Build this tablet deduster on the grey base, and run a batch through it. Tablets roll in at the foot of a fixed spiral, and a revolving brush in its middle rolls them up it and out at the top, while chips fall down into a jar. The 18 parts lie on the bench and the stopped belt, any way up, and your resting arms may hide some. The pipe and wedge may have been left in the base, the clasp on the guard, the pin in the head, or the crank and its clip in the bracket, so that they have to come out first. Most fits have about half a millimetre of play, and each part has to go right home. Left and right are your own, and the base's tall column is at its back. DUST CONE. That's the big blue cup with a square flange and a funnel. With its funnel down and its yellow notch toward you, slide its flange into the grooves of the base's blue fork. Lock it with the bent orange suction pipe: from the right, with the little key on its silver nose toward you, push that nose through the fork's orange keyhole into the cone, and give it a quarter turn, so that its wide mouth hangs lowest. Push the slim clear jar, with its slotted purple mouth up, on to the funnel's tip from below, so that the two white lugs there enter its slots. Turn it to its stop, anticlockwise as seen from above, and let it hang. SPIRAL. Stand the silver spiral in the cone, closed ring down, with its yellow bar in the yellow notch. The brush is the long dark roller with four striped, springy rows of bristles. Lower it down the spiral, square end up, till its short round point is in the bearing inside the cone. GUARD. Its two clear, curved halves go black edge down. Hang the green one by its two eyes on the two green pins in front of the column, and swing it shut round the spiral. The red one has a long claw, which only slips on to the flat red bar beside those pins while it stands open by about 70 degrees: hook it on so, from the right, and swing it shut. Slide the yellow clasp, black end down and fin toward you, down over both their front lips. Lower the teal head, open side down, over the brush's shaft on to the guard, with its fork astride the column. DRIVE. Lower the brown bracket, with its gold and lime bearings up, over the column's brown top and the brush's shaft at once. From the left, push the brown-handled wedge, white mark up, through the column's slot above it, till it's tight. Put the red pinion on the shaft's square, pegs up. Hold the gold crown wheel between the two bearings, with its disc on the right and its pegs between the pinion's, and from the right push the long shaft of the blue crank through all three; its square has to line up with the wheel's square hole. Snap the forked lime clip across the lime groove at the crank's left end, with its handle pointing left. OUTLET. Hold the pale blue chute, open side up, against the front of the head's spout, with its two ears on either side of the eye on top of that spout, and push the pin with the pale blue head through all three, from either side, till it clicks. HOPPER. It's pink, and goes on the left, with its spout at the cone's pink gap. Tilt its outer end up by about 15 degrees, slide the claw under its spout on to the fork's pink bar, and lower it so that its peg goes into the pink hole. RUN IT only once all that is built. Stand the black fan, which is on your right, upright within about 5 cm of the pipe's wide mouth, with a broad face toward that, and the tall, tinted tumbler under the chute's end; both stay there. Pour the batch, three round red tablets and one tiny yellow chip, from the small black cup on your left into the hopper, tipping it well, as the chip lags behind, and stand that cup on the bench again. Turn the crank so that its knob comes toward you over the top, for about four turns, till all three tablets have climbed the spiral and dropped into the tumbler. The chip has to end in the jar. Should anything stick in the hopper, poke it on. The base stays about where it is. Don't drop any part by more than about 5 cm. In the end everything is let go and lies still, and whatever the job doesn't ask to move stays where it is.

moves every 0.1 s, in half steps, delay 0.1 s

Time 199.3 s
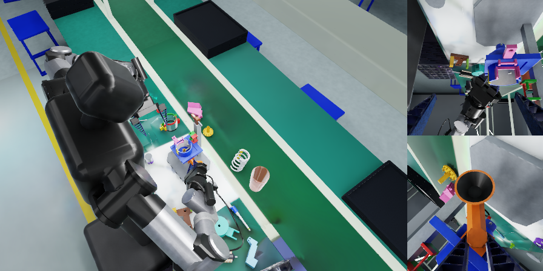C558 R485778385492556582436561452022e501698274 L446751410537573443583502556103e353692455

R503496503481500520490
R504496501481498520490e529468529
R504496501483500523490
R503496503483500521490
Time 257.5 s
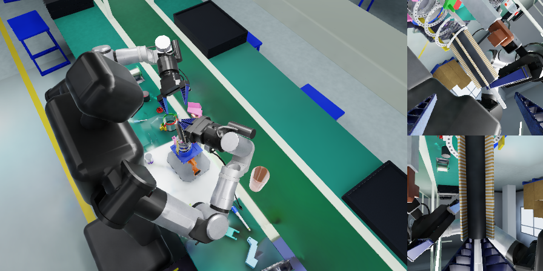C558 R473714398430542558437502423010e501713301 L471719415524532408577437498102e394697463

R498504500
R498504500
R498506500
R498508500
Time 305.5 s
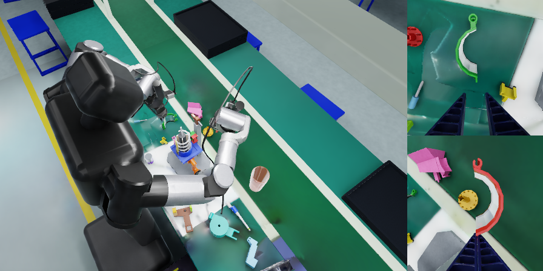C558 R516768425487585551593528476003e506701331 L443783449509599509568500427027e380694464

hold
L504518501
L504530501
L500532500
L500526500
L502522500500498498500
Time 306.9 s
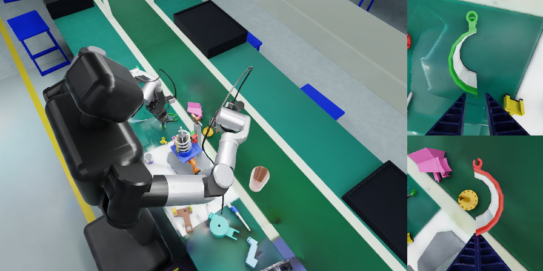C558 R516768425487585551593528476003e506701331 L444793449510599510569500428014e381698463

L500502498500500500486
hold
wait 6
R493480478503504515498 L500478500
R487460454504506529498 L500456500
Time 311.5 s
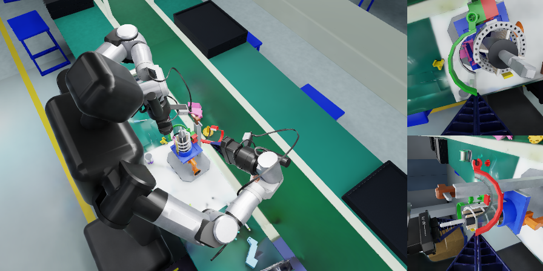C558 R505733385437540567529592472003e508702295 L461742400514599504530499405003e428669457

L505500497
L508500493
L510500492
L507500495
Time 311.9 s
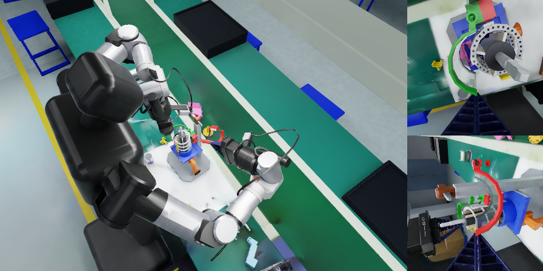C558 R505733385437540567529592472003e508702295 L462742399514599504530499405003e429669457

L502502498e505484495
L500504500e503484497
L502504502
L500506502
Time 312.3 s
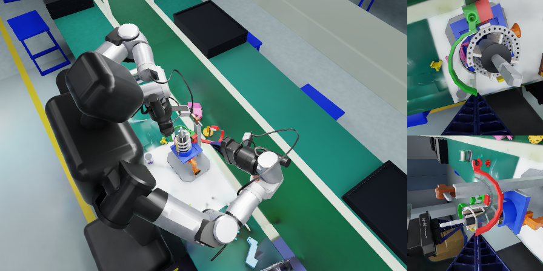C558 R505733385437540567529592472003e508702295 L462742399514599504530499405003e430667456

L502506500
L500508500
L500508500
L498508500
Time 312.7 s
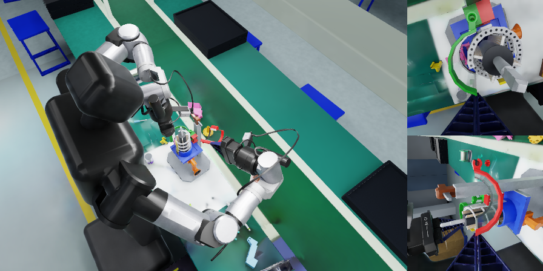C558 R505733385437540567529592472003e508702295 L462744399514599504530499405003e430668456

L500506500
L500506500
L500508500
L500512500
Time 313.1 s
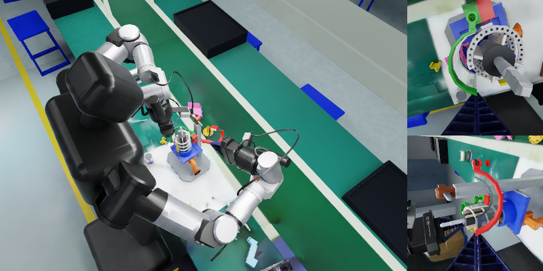C558 R505733385437540567529592472003e508702295 L462745399514599504530499405002e430669456

L500510500
L500506500
L500506500
L500508500
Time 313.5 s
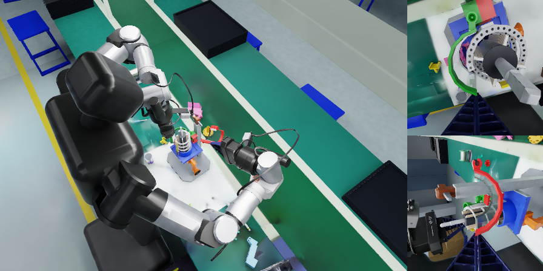C558 R505733385437540567529592472003e508702295 L462746399514599504530499405002e430670456

L500506500
hold
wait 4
L503500497502496500498
L504500493502490500498
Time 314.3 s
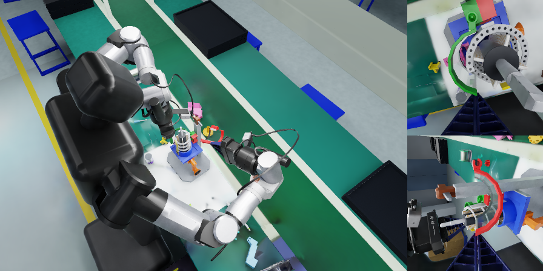C558 R505733385437540567529592472003e508702295 L462747398514599505533500406003e431670455

L504500491500488500498
L504500491500488500498
L506498491500488500498
L506498491500488500498
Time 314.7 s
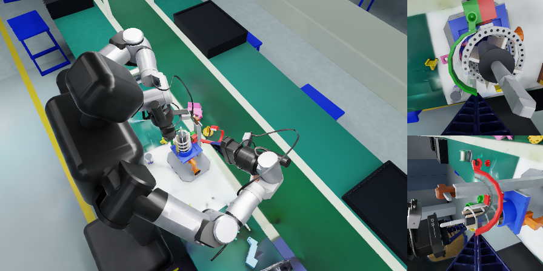C558 R505733385437540567529592472003e508702295 L463747397513599506540500409003e433671454

L506498491500488500498
L506498491500488500498
L506498491500488500498
L506498491500488498498e513486488
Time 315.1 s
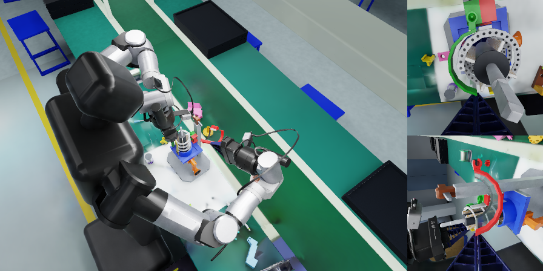C558 R505733385437540567529592472003e508702295 L464747395512599507549500413003e435671451

L508498492500488498498e513484487
L506498491502488500498
L508500492500488500498
L508500492500488500498
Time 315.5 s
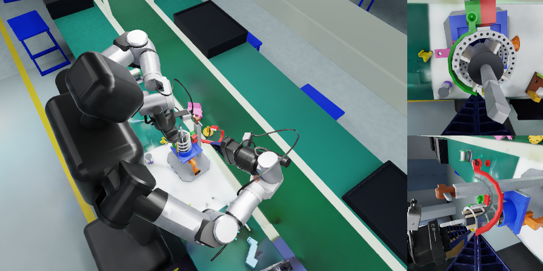C558 R505733385437540567529592472003e508702295 L466747393512599508558500418003e438669449

L508498492500488500498
L505498495500494500498
hold
hold
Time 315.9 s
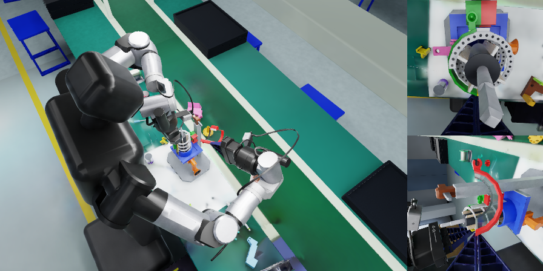C558 R505733385437540567529592472003e508702295 L466747392511599509561500421003e439670448

hold
L502498500500500500514
L502498500500500500512
L500498500500500500508
hold
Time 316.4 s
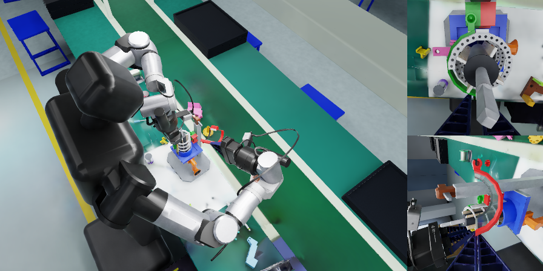C558 R505733385437540567529592472003e508702295 L466747392511599509561500421013e439669448

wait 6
L497492497
L491482494
L488474489
L486468489
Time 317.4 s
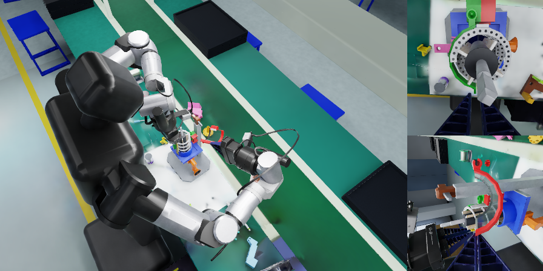C558 R505733385437540567529592472003e508702294 L465744391511599509561500421013e439667448

R494500470501496494498 L492462488497504497540e495466503
R488500442501492488498 L496460489493508496540e487464512
R487502436499492487498 L499464494492508498540
R491502455498486483498 L502454492482512496540
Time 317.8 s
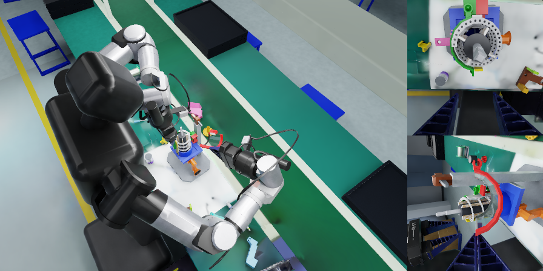C558 R503733376437544564536589474003e507700289 L463736389512599505558497418058e436662450

R497504469499482477498 L506440489473518494540
R503504484498480471498 L507446495469514493529
R506506493496480471498e518466504 L508458500469508493514
R505504497498480471498e519464506 L507476508467502493500
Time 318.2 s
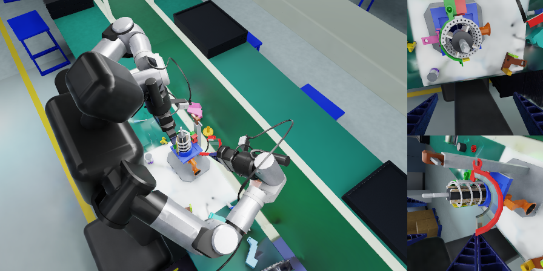C558 R504734372439557555556580479003e509696287 L464725388516597483548477415102e425662458

R505506495498480471498 L508488512465496490500
R507506495499478469498 L504496517465494490500
R507504495499478469498 L504496517465496490500
R507504495496480471498 L506496518465496492500
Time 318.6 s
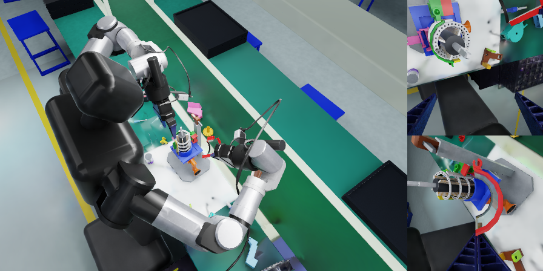C558 R505735371447572544576564489003e512690289 L465722390524587456545450426103e405668467

R507506495496480471498 L508494518463494492500
R507504495499478469498 L510494521465492492500e422536510
R505504495499478469498e510468500 L508496520465492492500e432538503
R507504495498480471498e510466500 L507498522467492491500
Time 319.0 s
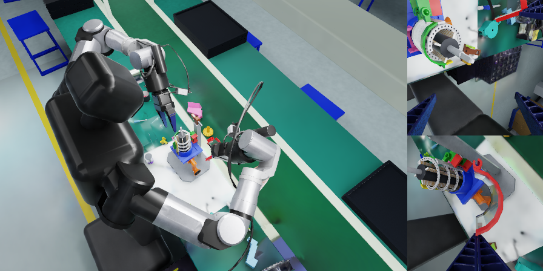C558 R507736370458583536589545500003e513686290 L466721393531571436543430443103e390674469

R507506495496480471498 L509504526472490490500
R507506497497478469498 L508510528476486489500
R507504495499478469498 L505516532477482491500
R507504495498480471498 L503524535484478490500
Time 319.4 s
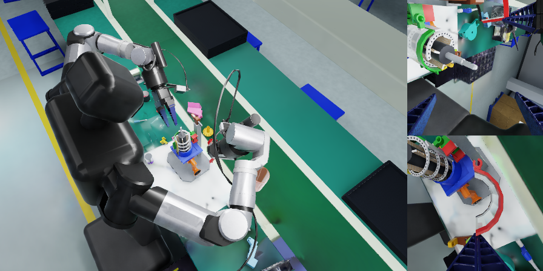C558 R509737370470591530595527512003e515682291 L468722398540557429541419458103e379677468

R507504495498480471498 L504530540488476489500
R496512499498480473498 L497536540492474488500
R485518501498480473498e503488505 L497542542497470487500
R464528506498486481498e504496511 L494540538498472489500
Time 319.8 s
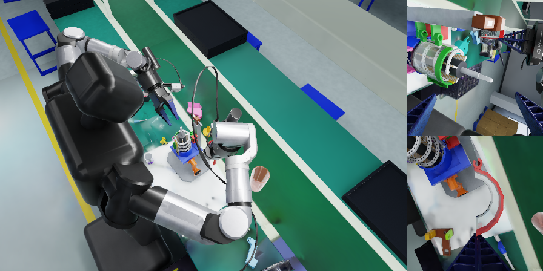C558 R507740370487596525596506526003e515681292 L468729407561547437538412471103e366678465

R458530507499492487498 L494532529499478494500
R457528509499492494498 L495526523501482496500
R465522509499494494498 L496520518501486496500
R481514504 L498512510500492498500e482514490
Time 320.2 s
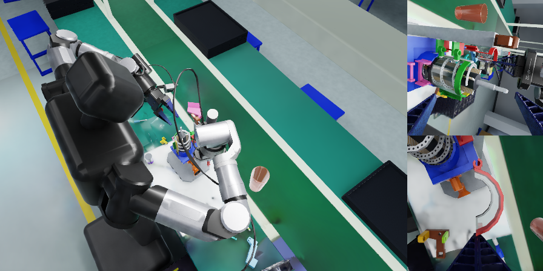C558 R500745371491597524595501530003e516682295 L468734412570545444538411475103e359679462

R486506509 L500512510499492496500e482518488
R490504516 L499514514499490494500
R488504516 L497518516500488498500
R491504512 L499514514500490498500
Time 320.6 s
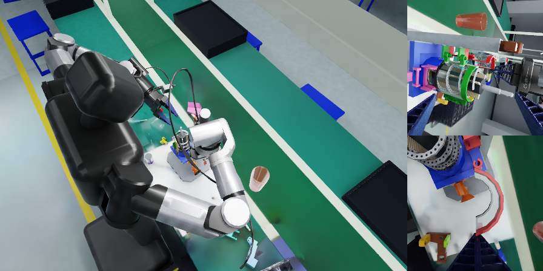C558 R498746373491597524595501530003e516684298 L468736414575543449537410478103e356682460

R494504511 L498510508500494498500
R494504509 L500510508500494498500
R496502509 L500510510501494496500
R494502509500498498498e504492511 L498510510501492496500
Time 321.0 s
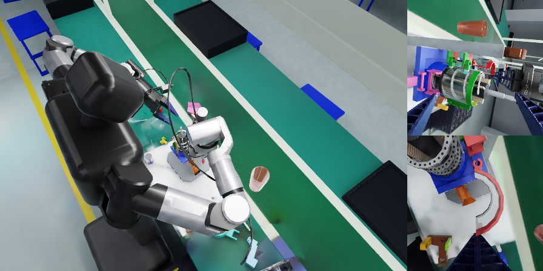C558 R496746375491597524595501530003e516684299 L468737415577542452536409478103e354683459

R496502509e504490511 L499510512500492498500
R499502504 L499506504
hold
hold
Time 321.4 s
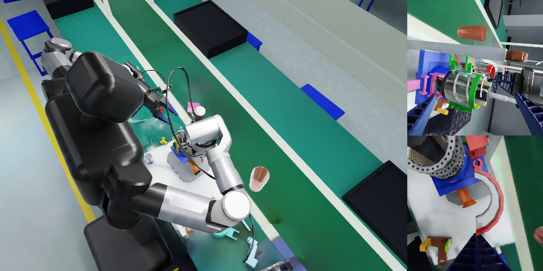C558 R496747376492597524595500531003e516683301 L468738416579541454536409480103e352684457

hold
R497500505
R494500509
R494500511
R496500509
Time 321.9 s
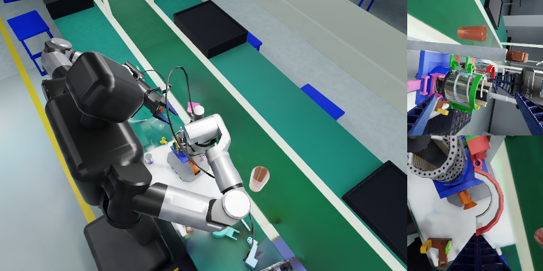C558 R494747378492597524595500531003e516684302 L468739416579541454536409480103e352684457

R496500507
R497500505
R497500505
R499500506
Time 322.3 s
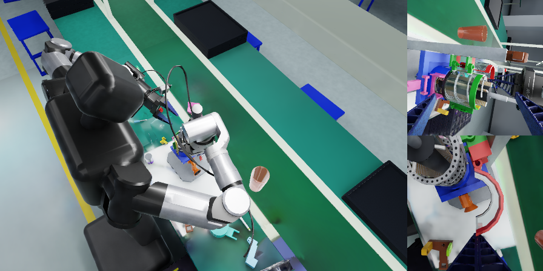C558 R494747379492597524595500531003e516684304 L467739416579541454536409480103e352684457

R499500506
R497500505
R497500505
R497500505e503490505
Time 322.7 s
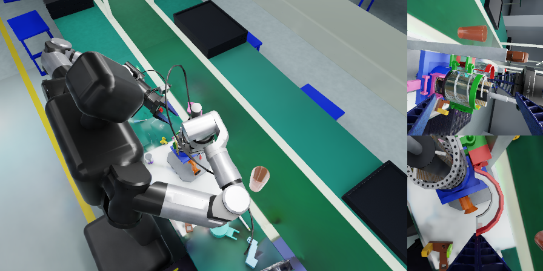C558 R493747380492597525595500531003e516684306 L467739416579541454536409480103e352684457

R497500505e503490505
R497500503
hold
R497500503
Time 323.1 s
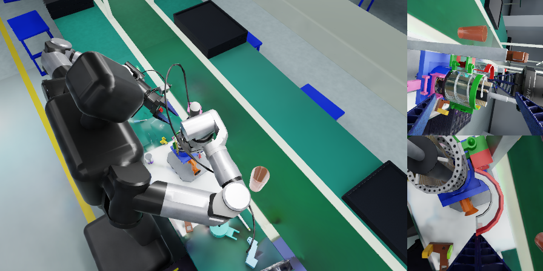C558 R492747381492597524595500531003e517683306 L467739416579541454536409480103e352684457

hold
hold
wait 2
R496500501500506500498
R490500500500512500498
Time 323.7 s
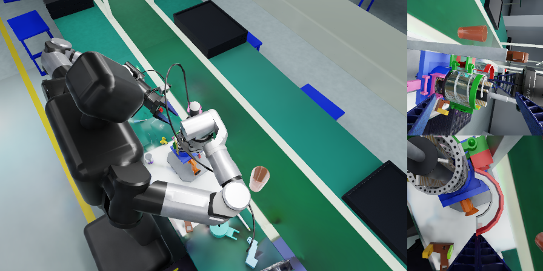C558 R492747381493597524596500527003e517683307 L467739416579541454536409480103e352684457

R490500498500512500498
R490498498502512500498
R490498500502512498498
R490500500500510498498
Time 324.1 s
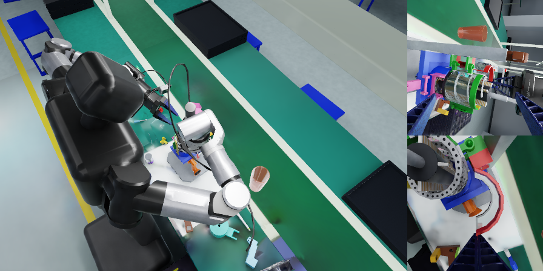C558 R490747380495597525598500518003e517684308 L467739416579541454536409480103e352684457

R490500500500510500498
R490498500500512500498
R490500500500512500498
R490500500500512500498e503488507
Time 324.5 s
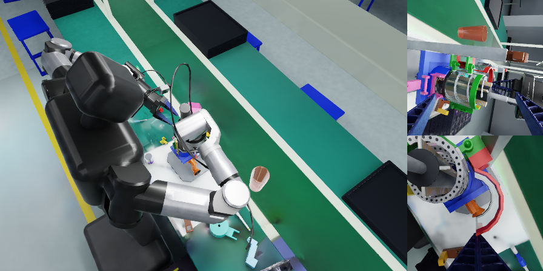C558 R488747380497597525600500509003e517684309 L467739416579541454536409480103e352684457

R489500502502512500498e503486507
R489498502502512498498
R489498502500512498498
R489498502500512500498
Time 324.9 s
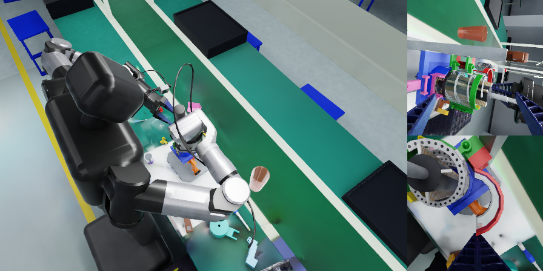C558 R485747380500597525600500499003e517683311 L467739416579541454536409480103e352684457

R491498502502510500498
R491498504502510498498
R489500504500512498498
R489500504500512500498e503486515
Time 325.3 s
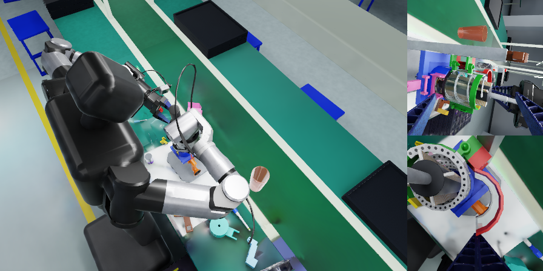C558 R484747380502597525600500491003e517683313 L467739416579541454536409480103e352684457

R491498504502512500498e503482513
R491498504502512500498
R491498504500512498498
R490498506500512498498
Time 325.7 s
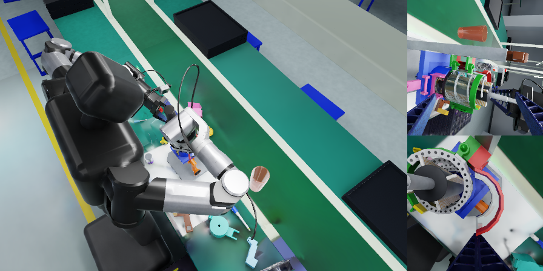C558 R481747381505597525598500480003e517682316 L467739416579541454536409480103e352684457

R490498506502512498498
R490500506502512500498e501484515
R492498507500510500498e501480515
R492498507500510498498
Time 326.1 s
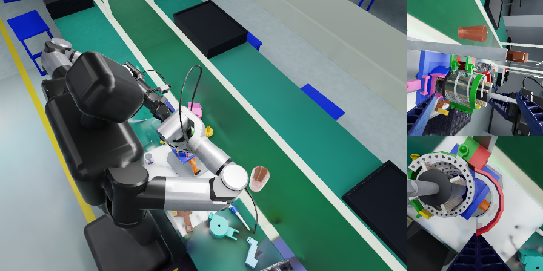C558 R479747381507597524596500472003e516681319 L467739416579541454536409480103e352684457

R492498507502512498498
R492498507502512500498
R492498508500512500498e500484518
R494498507500510498498e500478516
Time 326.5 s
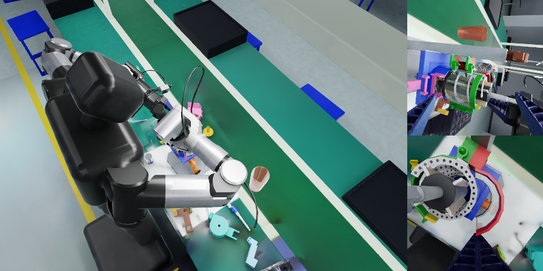C558 R477747382509597524593500464003e516680322 L467739416579541454536409480103e352684457

R494498507502508498498
R494498509502512500498
R492498508500512500498
R492498508500512498498e497484522
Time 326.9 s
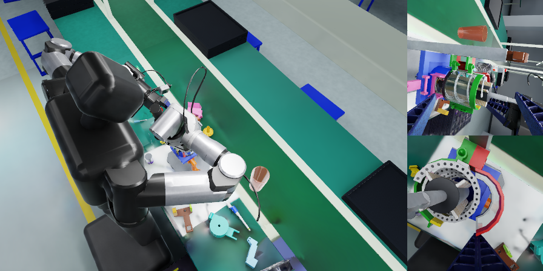C558 R476747383511597523590500456003e515678326 L467739416579541454536409480103e352684457

R494498507502510498498e499478514
R496498507502508498498
R496498509500510500498
R494498509500512500498
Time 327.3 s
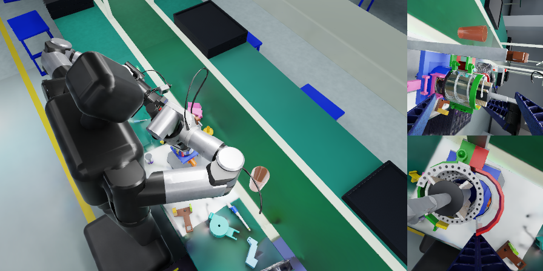C558 R474747384513597522586500448003e514676330 L467739416579541454536409480103e352684457

R494498511502514500498
R496498509502510498498e497478516
R496498509500510498498e496474518
R498498510500512498498
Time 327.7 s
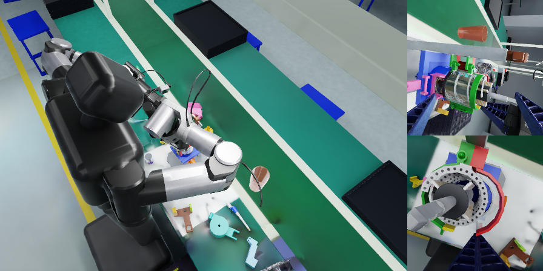C558 R472747385515597520581500441003e513674333 L467739416579541454536409480103e352684457

R496498509502512498498
R496498509502512500498
R498498510500510500498
R498498510500510498498e494480517
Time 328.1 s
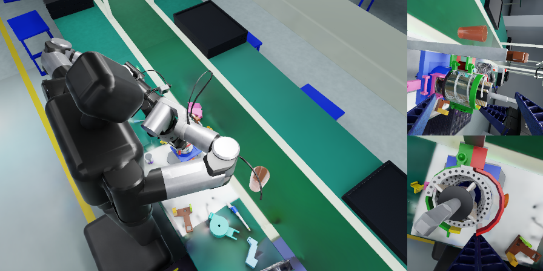C558 R471747386516597519576500435003e512673337 L467739416579541454536409480103e352684457

R497498512500512498498e494476519
R497498512500512498498
R497498512502514500498
R500498510502510500498
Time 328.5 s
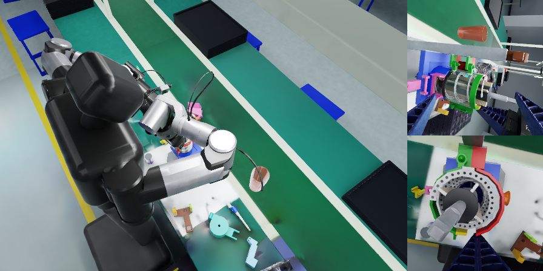C558 R470747388518597518570500429003e510671340 L467739416579541454536409480103e352684457

R500498510500510498498e493484513
R497498512500512498498e492482517
R499498512500512498498
R499498512502514498498
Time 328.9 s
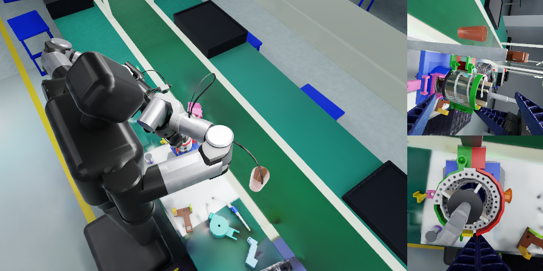C558 R469747389520597516564500424003e509669343 L467739416579541454536409480103e352684457

R500498510502510498498
R503498507
R503498507e500488502
R503498507e500488500
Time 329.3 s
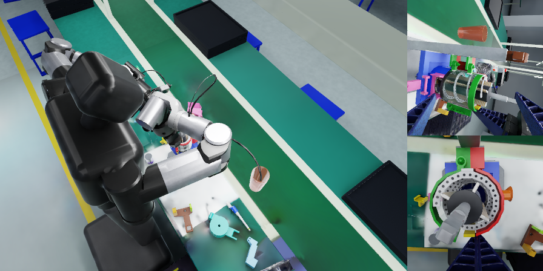C558 R468747390521597515561499421003e508669344 L467739416579541454536409480103e352684457

R503498507
R503498507
R503498507
R503498507
R503498507
R502498502
R500500500500500500498
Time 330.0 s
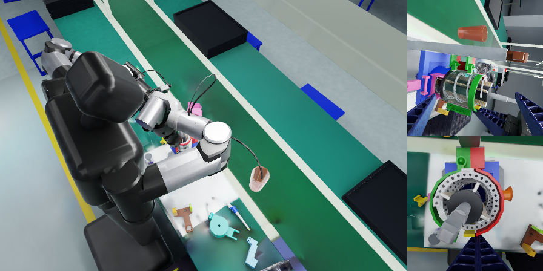C558 R468747390521597515561499421003e508668345 L467739416579541454536409480103e352684457

R500500500500500500514
R500500502500500500507
hold
hold
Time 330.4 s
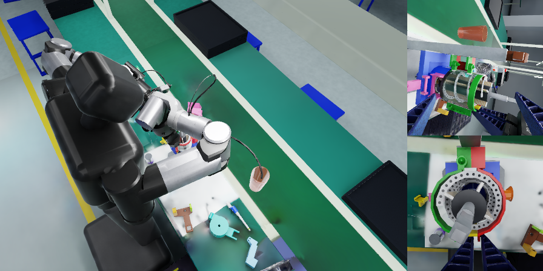C558 R468747390521597515561499421009e508668345 L467739416579541454536409480103e352684457

hold
hold
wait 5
R504484501 L495498503503508488460
R504470501 L490496506505516477460
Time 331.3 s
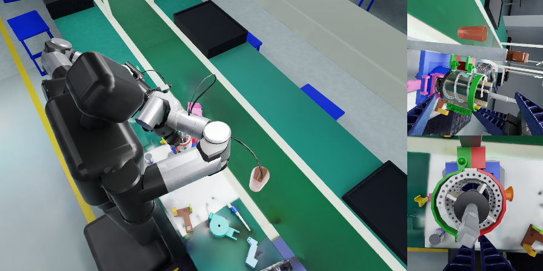C558 R468746390521597515561499421009e508667345 L467738416579539452531408477090e352688455

R505454505 L489498512504516474460
R505444505 L491498514504516472460
R512436501505500505540 L491498512506514475460
R518432494508500512540e522454447 L491498512505514477460
